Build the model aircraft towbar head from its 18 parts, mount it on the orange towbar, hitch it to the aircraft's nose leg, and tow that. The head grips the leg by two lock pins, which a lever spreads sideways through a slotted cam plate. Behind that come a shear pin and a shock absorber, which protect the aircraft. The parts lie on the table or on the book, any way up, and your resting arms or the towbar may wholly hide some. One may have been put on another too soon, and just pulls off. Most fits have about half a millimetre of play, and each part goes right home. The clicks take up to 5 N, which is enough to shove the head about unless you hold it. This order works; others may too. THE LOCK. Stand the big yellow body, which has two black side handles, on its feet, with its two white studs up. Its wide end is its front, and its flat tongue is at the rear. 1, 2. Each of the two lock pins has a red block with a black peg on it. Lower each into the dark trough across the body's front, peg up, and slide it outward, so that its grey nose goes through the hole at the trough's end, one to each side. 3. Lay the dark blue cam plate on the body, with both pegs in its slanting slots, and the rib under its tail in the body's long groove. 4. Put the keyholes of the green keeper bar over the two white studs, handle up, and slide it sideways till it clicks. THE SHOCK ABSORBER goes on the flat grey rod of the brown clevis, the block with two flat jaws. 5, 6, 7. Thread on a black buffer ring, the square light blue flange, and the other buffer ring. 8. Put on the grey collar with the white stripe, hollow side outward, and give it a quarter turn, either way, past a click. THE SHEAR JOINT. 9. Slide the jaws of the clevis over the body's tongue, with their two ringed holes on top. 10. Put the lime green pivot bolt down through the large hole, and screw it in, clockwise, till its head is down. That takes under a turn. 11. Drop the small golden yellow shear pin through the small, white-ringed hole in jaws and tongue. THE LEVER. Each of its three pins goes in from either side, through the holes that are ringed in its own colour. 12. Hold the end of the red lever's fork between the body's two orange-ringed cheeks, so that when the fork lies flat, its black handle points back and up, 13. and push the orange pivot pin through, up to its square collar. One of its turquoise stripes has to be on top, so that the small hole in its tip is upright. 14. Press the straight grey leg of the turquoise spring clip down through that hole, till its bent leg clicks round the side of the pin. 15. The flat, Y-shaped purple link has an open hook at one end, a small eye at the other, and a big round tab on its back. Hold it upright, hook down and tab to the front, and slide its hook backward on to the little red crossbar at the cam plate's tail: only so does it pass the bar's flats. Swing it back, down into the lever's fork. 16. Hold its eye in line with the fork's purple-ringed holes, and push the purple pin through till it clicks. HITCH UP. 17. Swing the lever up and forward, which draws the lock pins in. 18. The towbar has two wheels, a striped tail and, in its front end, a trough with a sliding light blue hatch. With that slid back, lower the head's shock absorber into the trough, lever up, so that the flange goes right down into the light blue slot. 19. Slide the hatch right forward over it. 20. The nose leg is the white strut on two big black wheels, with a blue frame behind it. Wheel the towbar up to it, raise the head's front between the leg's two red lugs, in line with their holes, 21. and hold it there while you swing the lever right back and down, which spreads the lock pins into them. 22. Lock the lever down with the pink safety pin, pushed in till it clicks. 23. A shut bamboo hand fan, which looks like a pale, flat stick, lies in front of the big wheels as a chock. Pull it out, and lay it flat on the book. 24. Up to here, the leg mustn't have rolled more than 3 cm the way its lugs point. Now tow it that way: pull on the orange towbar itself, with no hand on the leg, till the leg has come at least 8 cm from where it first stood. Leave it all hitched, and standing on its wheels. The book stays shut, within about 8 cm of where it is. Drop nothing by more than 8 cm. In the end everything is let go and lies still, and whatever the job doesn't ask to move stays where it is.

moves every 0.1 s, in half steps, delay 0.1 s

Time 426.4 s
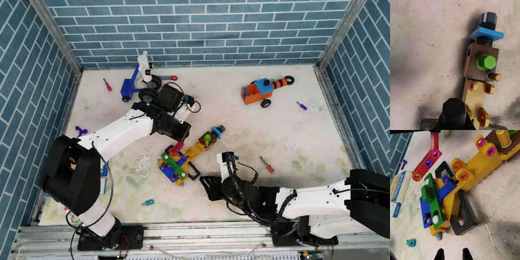C559 R502686318435552555573563527018 L490680354538589525579483441016

L575462468510536485490
L575464498510526485490
L569466526508516487490
L565474539508510489490
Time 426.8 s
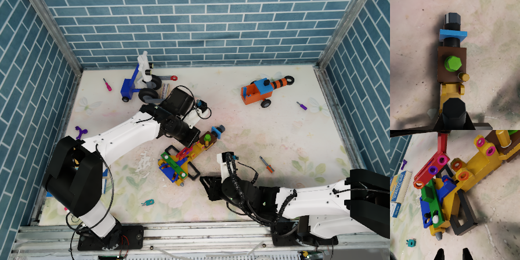C559 R502686318435552555573563527018 L499678352544587521570482431016

L554482534505508491490
L542482518503508492490
L533486511503506492490
L525492506503506492490
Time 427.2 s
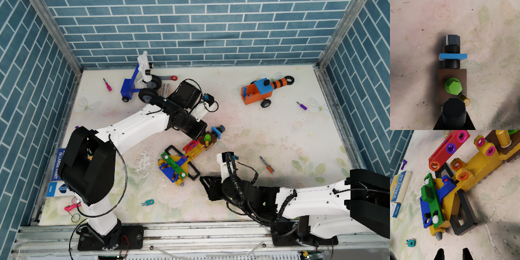C559 R502686318435552555573563527018 L504679357545587521569482430016

L522498503503504492490
L520500505503504492490
L519504507503504492490
L518506504503504492490
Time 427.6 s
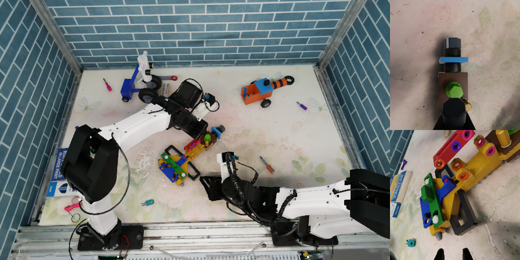C559 R502686318435552555573563527018 L504680358545587522569482430016

L516508504503504492490
L514504500503504492490
L514498498503504492490
L516496498503504494490
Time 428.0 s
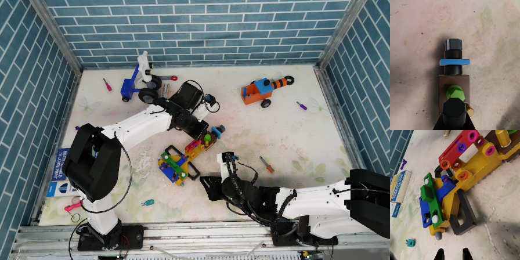C559 R502687318435552555573563527018 L505682358545586522569482430016

L517494496501504494490
L514494498501504494490
L512492498501504494490
L512492500503504494490
L510494499
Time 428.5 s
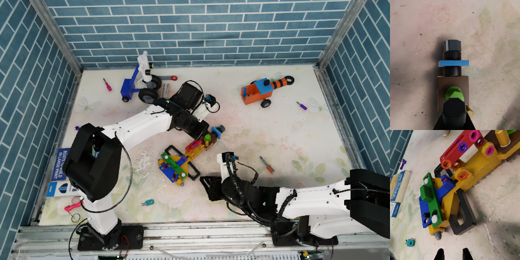C559 R502687318435552555573563527018 L505682358547586522568481429016

L506496499
hold
hold
hold
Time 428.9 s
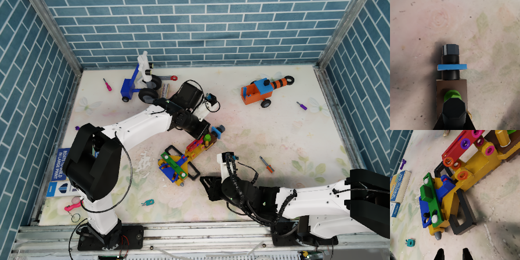C559 R502687318435552555573563527018 L506682359548585522567480429016

hold
hold
L500496500
L500496500
L498496500
L498496500
L500496500
L500496500
L500496500
hold
L500496500
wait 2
L502500498
L505504497504504499490
L505504497
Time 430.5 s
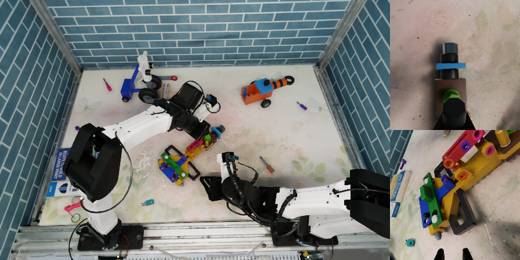C559 R502687318435552555573563527018 L506683358548585521567481428016

L502504500
L503498505
L503494506
L501496504
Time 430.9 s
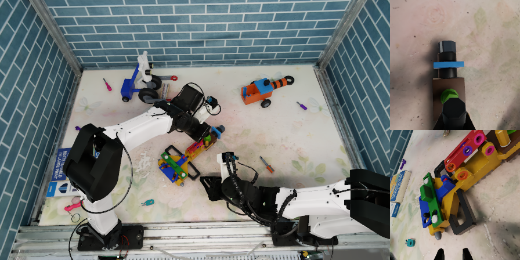C559 R502687318435552555573563527018 L507683357548585522566481427016

L501496504
L502496502
hold
hold
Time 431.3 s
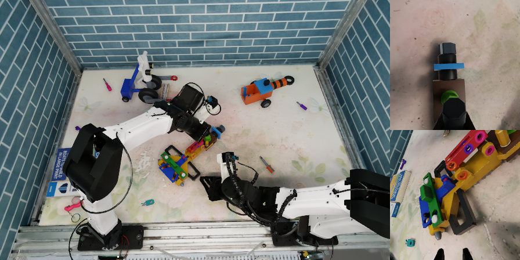C559 R502687318435552555573563527018 L507683358549584522566481427016

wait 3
L498506502498498502490
L496510501
L493510505
L491510507
L493510507
L495510503
L495510503
L495510503
L495510503
L495510503
L495510503
L495508503
L498508502
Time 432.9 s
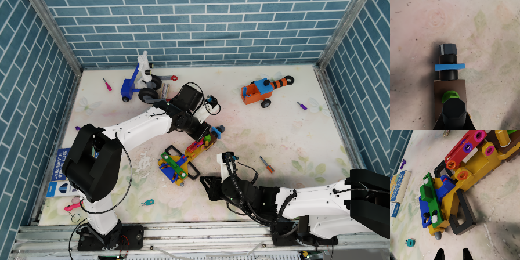C559 R502687318435552555573563527018 L506683358549584523566482427016

L500508500
L500508500
L500506500
L500506500
L500506500
L500506500
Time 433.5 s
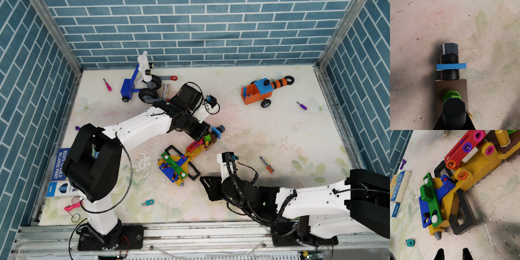C559 R502687318435552555573563527018 L506683358549584522566481427016

L500506500
L502506498
L502508498
L502508498502498502490
L500508500
L500510500503498505490
L500512502505498505490
L500514500509498507490
L500516500510498512490
L498516502511498510490
L498514502509498509490
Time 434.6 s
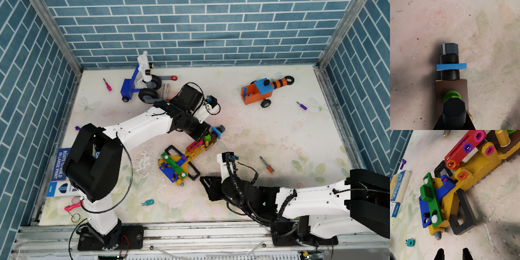C559 R502687318435552555573563527018 L506683358547585524566483427016

L498512502507498507490
L498512502507498507490
L496512501507498505490
L496512501505498505490
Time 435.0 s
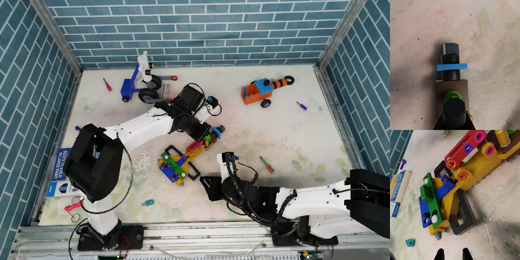C559 R502687318435552555573563527018 L507683358547585524566484427016

L496512501505498505490
L496512501505498505490
L496512501505498505490
L498500500502498498490
L498488500497498492490
L498486498499498492490
L501486496499498492490
L501488496
L501488496
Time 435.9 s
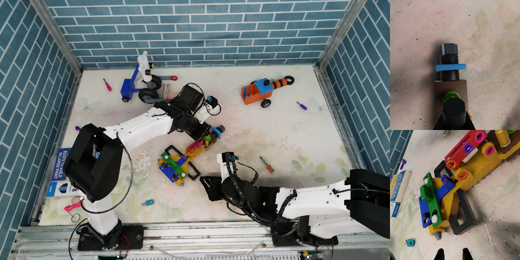C559 R502687318435552555573563527018 L507683358548584523566482427016

L501490496
L501490496
L501492496
L501496496
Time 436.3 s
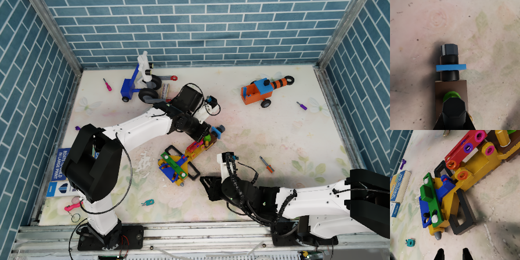C559 R502687318435552555573563527018 L507683358549584524566482427016

L501498496
L500496500
L503488505
L504488503
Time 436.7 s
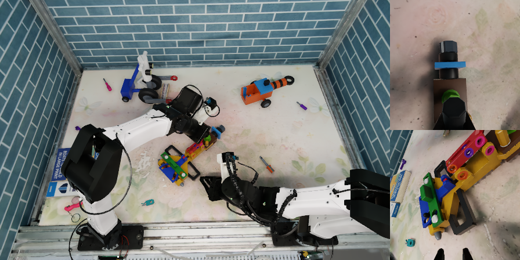C559 R502687318435552555573563527018 L506684357549584523566481428016

L502488502
L502488502
L502488502
L502490502
L502490502
L502490502
L502490502
L502490502
L502490502
L502492502
L502496502
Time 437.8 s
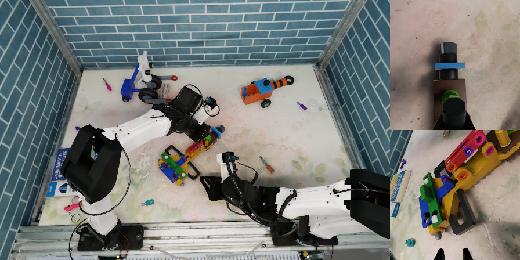C559 R502687318435552555573563527018 L506683357550583524566481428016

hold
hold
hold
hold
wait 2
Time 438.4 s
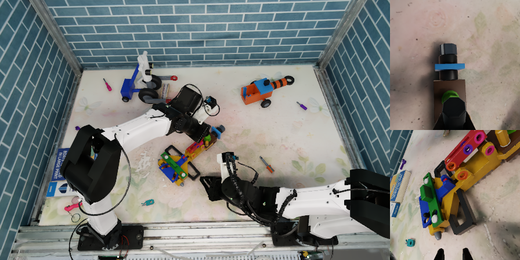C559 R502687318435552555573563527018 L507683358550583524566481428016

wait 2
L500504500
L500504500
L500506500
L500508500
L500508500
L500508500
L498508502
L498508502
L498508500
L500508498
L498508498
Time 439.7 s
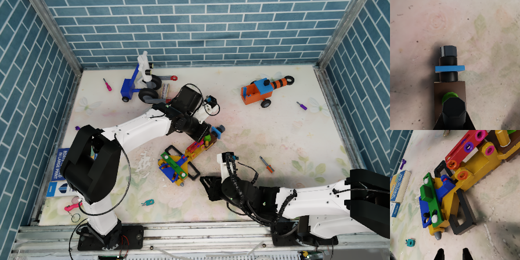C559 R502687318435552555573563527018 L507682358551583525566481427016

L496510497
L496510497
L496510497
L499510496
L498508498
L498506498
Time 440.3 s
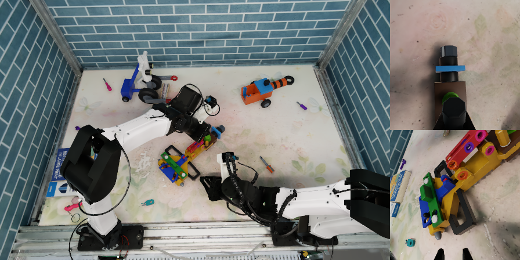C559 R502687318435552555573563527018 L507683358550583525566482428016

L498506500
L498506498
L500506498
L500504498
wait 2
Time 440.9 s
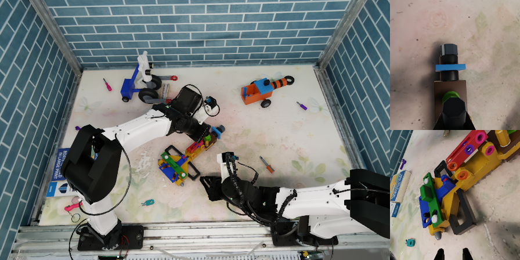C559 R502687318435552555573563527018 L507684358550583524566481428016

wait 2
L500500500
L498502502
hold
L500502500
L500504500
L502504500
L500506500
L502506498
L502504500
L502502500
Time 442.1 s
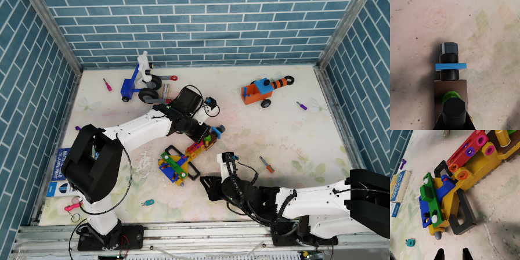C559 R502687318435552555573563527018 L506684358550583524567481428016

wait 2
L500502500504500503490
L500504500505500505490
L500504500507500507490
L500506500511500510490
L500506500512500512490
L500508500514500512490
